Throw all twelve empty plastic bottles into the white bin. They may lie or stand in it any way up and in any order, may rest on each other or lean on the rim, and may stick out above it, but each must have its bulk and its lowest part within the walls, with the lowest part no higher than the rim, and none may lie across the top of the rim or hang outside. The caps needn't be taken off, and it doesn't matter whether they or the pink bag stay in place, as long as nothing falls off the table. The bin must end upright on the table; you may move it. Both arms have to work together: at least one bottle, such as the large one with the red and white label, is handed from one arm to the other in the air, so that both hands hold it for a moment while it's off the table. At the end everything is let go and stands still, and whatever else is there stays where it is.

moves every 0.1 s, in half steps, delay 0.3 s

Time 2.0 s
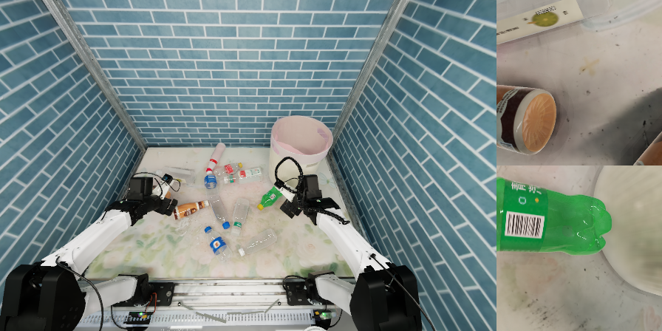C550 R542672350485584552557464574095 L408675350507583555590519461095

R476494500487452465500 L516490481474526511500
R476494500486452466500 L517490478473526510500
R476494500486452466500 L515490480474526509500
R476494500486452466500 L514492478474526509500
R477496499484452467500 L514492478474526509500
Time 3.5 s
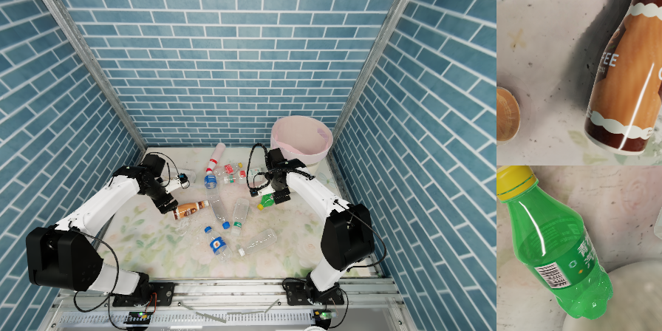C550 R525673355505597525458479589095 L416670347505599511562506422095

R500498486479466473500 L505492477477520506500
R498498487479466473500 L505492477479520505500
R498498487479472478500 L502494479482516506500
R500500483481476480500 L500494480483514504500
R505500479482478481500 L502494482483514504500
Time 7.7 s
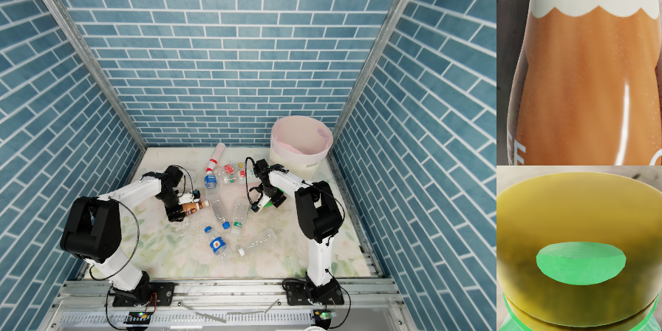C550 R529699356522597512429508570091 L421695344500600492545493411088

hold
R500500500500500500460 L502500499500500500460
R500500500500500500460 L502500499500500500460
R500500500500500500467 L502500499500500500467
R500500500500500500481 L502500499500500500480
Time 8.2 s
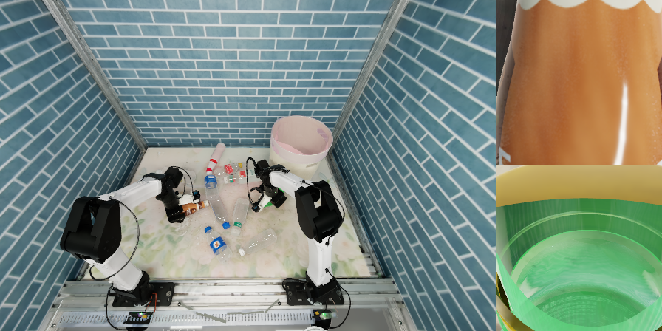C550 R529699356522597512430507571082 L421695344500600492546493412078

R500500500500500500482 L502500499500500500481
R500500500500500500482 L502500499500500500481
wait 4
R497474495 L497478500
R493450493503502500490 L494458499499500498490
R493406483505504504490 L503420498497494492490
R492362479512508506490 L513384498498490484490
R497328472521512512490 L534372496499482474490
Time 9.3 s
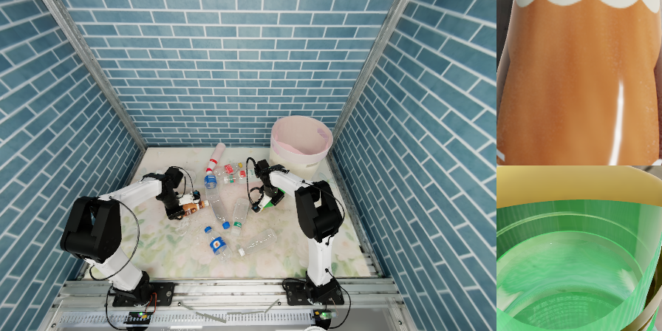C550 R529699355522597511430508571059 L421695344500600491547492412056

R502320464525514514490 L548376485495476469490
R509346454520514515490 L550404477488474469490
R511374453518514514490 L550424474485476472490
R511392457516516516490 L549434475486478473490
R506422471514512512490 L537448483492484479490
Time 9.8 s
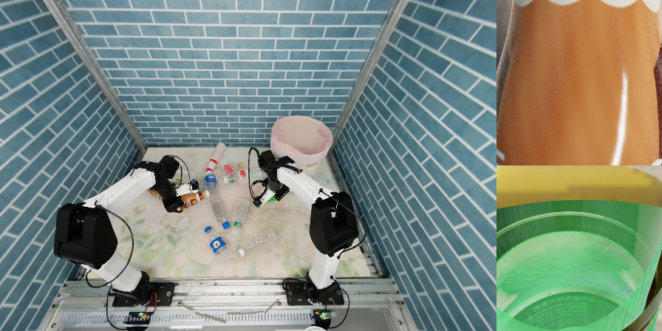C550 R531674352518596520434497575059 L426677344513599490553485417056

R510420473516514516490 L538450488493484480490
R513412474520514518490 L540448491495482479490
R518396470524518520490 L548438495495482476490
R513412476522514517490 L538446498498486480490
R514412478523514518490 L539446497496484481490
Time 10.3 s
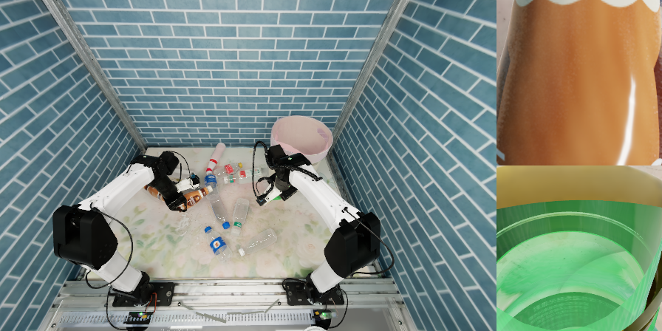C550 R533662346515596525439489578059 L432672340524596485559473424056

R516410481524516520490 L543446494493482480490
R523396481528518522490 L550440494493482476490
R514410485526514519490 L539450497493486480490
R513408491527514517490 L538450495493484480490
R515408494527514517490 L543448494490484480490
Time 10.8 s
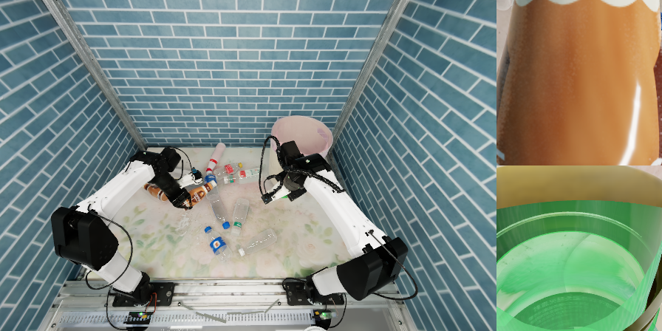C550 R538648342510593535448475582059 L440665339537592484563463432056

R520394498529518521490 L551440496491482477490
R515408497527514517490 L539450499493486480490
R519392509533516518490 L548440498489482478490
R525378524537520521490 L558428495486478473490
R530366560542524521490 L575408495482476468490
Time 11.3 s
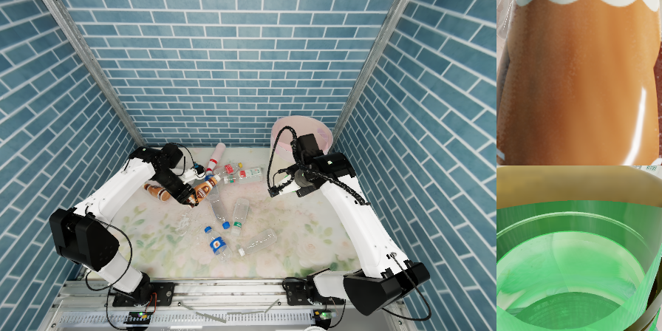C550 R542634342507588547457461581059 L448658338547587483564453439056

R527374586544522520490 L582400491480474465490
R518414598534518517490 L573406492478474466490
R512438600529514514490 L564416494479476471490
R507442596529512514490 L557422497479478473490
R502442568528508512490 L540442501485484479490
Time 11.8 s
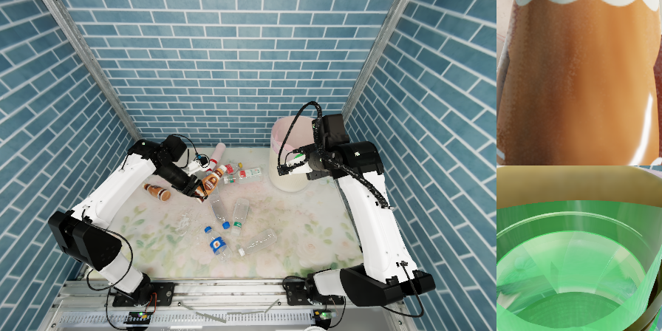C550 R547616351507579561470444577059 L458647337560578484564441450056

R504444571530506511490 L539440499486484480490
R506450577530506511490 L540436501485484479490
R510452596533508511490 L550422504488484476490
R504456578527506510490 L540436504490488480490
R503458576527506510490 L538438505490488480490
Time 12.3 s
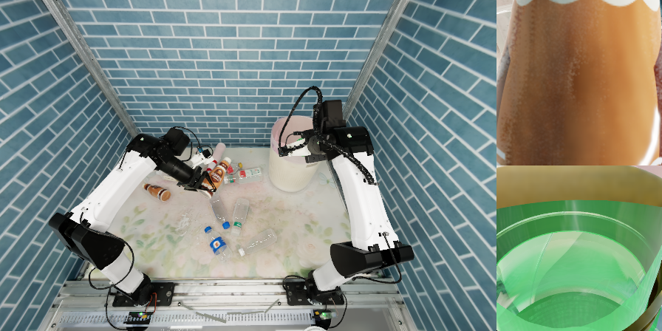C550 R550614367510575565477438575059 L467637335570569484561429465056

R505456580530506511490 L540434508489488478490
R511458591531508510490 L547424511490486475490
R507462576529506509490 L539436509492490479490
R505464570527504507490 L534440510492490479490
R504460561527504507490 L531444512493492480490
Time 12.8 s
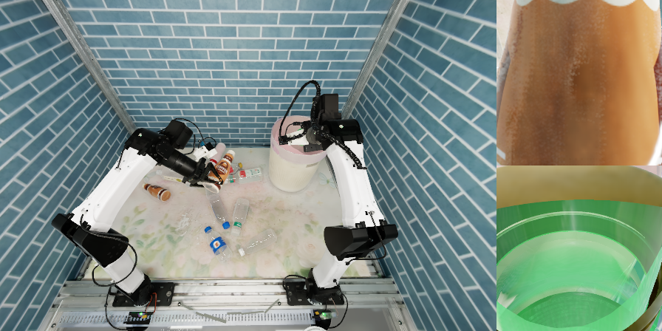C550 R553615383511571569482433572059 L476627335579560486556421477056

R504458561529504509490 L531446512496492481490
R505460558527504507490 L530448511497494482490
R503460549525504507490 L523452508500494483490
R501456543525502507490 L520456510501496484490
R499452537525502507490 L515462511502498486490
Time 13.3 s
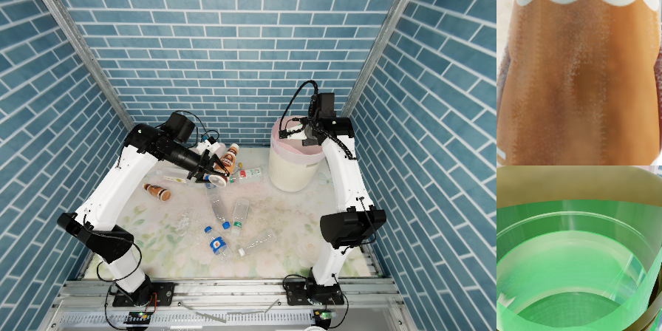C550 R555619392513569571484431570059 L481621335583554486552416486056

R500452534523502508490 L515460511505498487490
R499454533523502508490 L517462510505500487490
R499456533522502507490 L516464508505500487490
R499460530522502507490 L516466508505500487490
R499458526522502507490 L511470509506500488490
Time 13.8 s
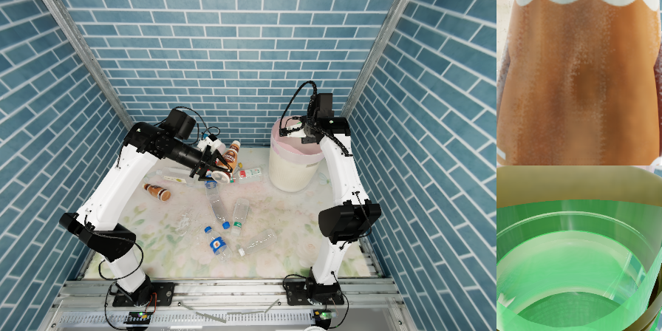C550 R557620398513567573485429568059 L483617335586550487549413492056

R498454521520502508490 L509472509507500490490
R496458518519500506490 L507474510509502491490
R494460516516500506490 L507474510510502490490
R496458515516500506490 L506478508510502490490
R496458515516500506490 L505480504509502491490
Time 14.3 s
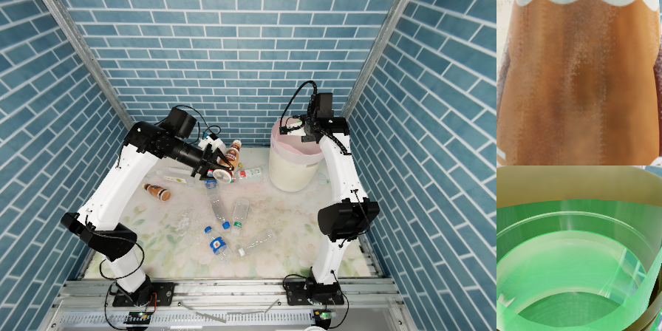C550 R557620400513566574486427567059 L485615335587548487547412494056

R495462511516500506490 L503482505508502494490
R497472507512500504490 L502486503507500495490
R498482504507500503490 L501488502505500497490
R499490498 L501496502
R499492496
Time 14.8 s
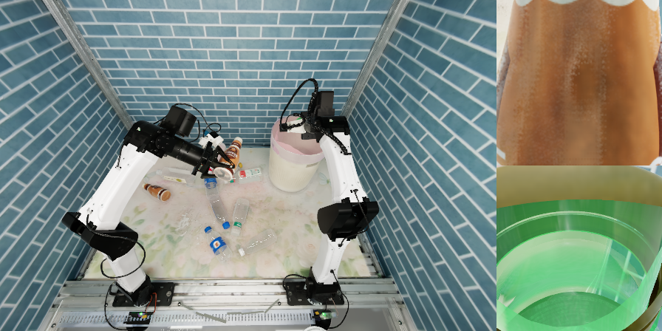C550 R556616403512562578487423563059 L486613336588545488545411491056

R499494496
R502494496
R500494497
R502494496
R502496496
R499500496
R499500496
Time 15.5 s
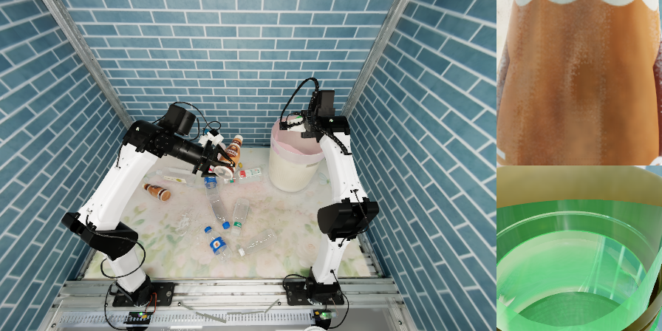C550 R556615403511561579488422562059 L486613336589545488544411490056

hold
hold
hold
hold
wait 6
R501504502
